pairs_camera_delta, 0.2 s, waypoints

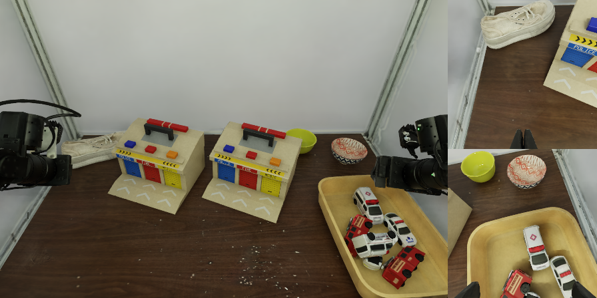R 392 64 670, 4 13 99, 99 14 -6, 76. L -391 54 694, -11 12 99, 99 1 11, 0. Camera 669, 0 -78 -63

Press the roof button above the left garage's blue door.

R: position x=+2 y=+14 z=-14 rotation rx=-7.0 ry=-2.1 rz=-3.1 grip=-1 | L: position x=+39 y=-41 z=+27 rotation rx=+4.6 ry=+9.5 rz=+5.2
